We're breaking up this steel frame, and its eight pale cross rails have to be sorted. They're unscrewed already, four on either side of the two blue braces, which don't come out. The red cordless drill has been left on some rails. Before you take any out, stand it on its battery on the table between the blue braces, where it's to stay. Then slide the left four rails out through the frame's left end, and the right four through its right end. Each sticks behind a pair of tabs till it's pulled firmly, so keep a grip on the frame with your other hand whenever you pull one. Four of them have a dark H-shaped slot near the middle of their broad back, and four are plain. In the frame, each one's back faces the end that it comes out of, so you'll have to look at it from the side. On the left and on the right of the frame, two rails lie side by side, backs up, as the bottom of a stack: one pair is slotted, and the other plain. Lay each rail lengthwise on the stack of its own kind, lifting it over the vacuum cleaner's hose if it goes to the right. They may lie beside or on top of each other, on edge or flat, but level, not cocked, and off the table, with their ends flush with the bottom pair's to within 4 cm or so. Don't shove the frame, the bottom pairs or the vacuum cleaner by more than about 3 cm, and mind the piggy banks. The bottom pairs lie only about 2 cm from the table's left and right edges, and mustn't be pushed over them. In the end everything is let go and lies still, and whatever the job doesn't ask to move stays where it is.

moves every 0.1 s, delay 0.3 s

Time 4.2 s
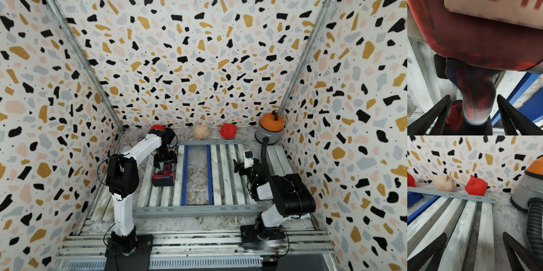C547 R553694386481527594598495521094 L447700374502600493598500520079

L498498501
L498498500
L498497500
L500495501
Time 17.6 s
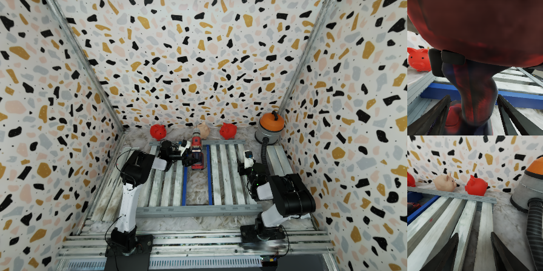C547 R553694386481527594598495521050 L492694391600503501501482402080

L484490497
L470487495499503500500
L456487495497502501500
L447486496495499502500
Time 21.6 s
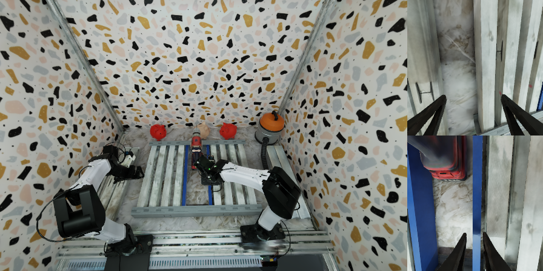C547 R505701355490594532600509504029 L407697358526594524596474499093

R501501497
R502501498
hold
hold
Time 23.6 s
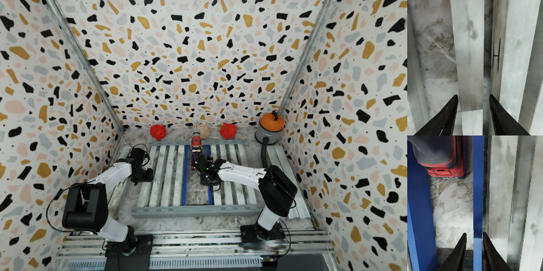C547 R504703355493595529600506503029 L419709361504597523600496501053

R500509498 L497513500
R501503499 L497512497499499503500
R501502499 L496512496498499503500
R501502499 L496512495498499503500
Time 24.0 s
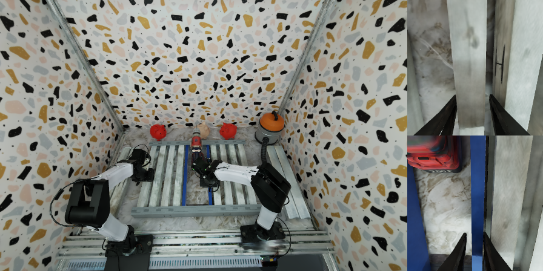C547 R504708354496597526600503503029 L419712363504597526600496501053

R502502499 L496512495498499503500
R502502499 L497511495498499502500
R502502499 L498506498
R502502499 L499502500
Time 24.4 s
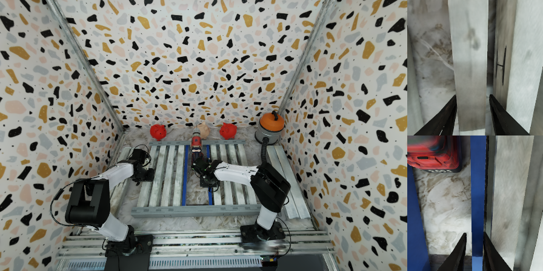C547 R504708354497597525600503503029 L419713363503597526600497502053

R502502498
R502502498
R502502499
R502502499
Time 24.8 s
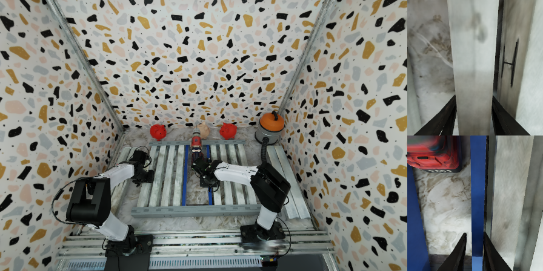C547 R504708354497597525600503503029 L418715363501597525600498503053

R502502499
R502502499
R502502499
R501501500
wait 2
R503502499499500498472 L501500500500501500460
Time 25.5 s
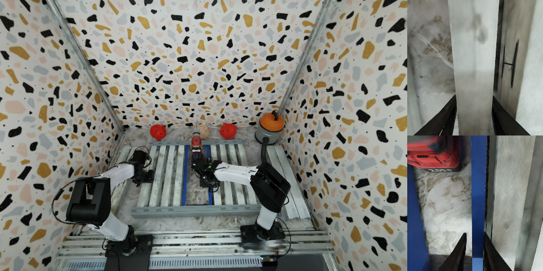C547 R504709354496597526600503504029 L418715363501597525600498503053

R505503498498500496472 L501500500500501500460
R502502498498499498486 L500500500500500500466
R500502498498499499485 L500500500500500500467
R516508491495500492485 L485500498499498506467
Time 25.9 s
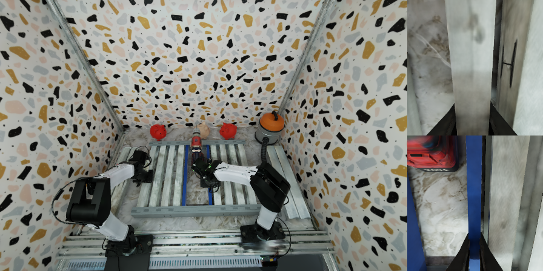C547 R505709354499597526600500503016 L418715363502597525600498502034

R533515484491501485490 L472501497499495511490
R549519477488502478490 L459502492496493516490
R563523469485502471490 L447504486494491520490
R562523469485502471490 L448504486494491520490
R561522469485502472490 L449504487494491520490
R561522469485502472490 L450504487494491519490
R561522469485502472490 L450504487494490519490
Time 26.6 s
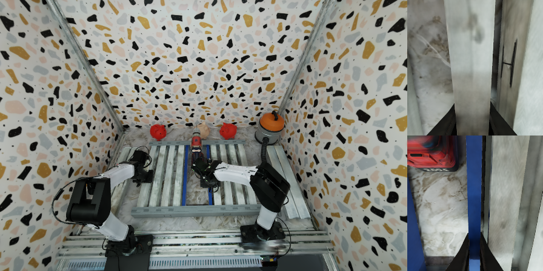C547 R505709354499597526600500503016 L418715363501597525600498502033

R561522469485502472490 L451504487494490519490
R561522469485502472490 L451504487494490519490
R561522469485502472490 L451504487494490519490
R561522469485502472490 L451504487494490519490
R570531456478502468490 L450466521513487522490
R579540444472502465490 L450428556532484525490
R579540444472502465490 L450430555531484525490
R577538445473502466490 L454432553531484522490
R568526459480502470490 L458477509507487516490
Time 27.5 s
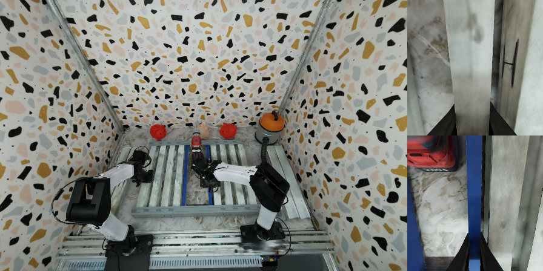C547 R505709354500597526600499503016 L417715363500597525600500501033

R559516472486502474490 L459521466485490513490
R559518471486502474490 L459520468485490513490
R560521470485502473490 L469517471487493510490
R561522469485502473490 L479513476489496509490
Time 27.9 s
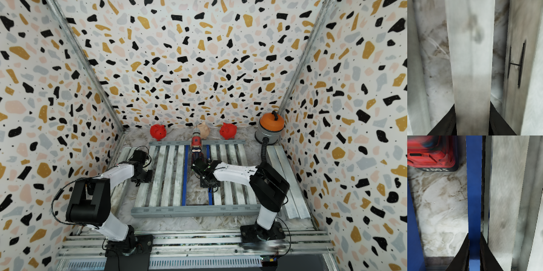C547 R505709354500597526600499503016 L414715363494597525600506502033

R561522469485502473490 L479514476489496509490
R561522469485502473490 L479514476489496509490
R561522469485502473490 L479513476489496509490
R561522470485502473490 L479514476489496509490
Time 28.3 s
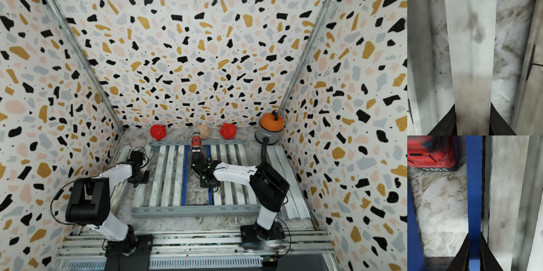C547 R505709354500597526600499503016 L410715362490597524599508506033

R561522470485502473490 L479514476489496509490
R537515480490501483490 L475508484492499506490
R513508490495500494490 L471502492496502502490
R505505494496499497490 L469500496498503501490
R497501497498499501490 L472497499499504500490
R498501497 L484496502500506500490
R498502497 L495495504501508499490
R499502498 L498495504501507499490
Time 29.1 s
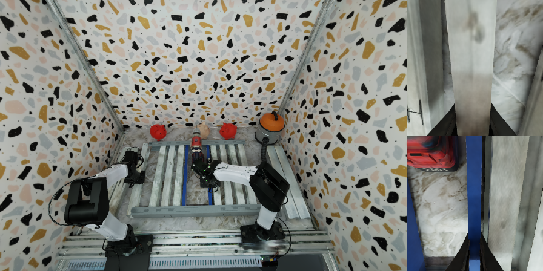C547 R505709354500597526600499503016 L404715361491597523599507508033

R499502497 L498494505501505499490
R499502498 L499494506502503499490
R499502498 L500494506502503499490
R499502498 L500494506502503499490
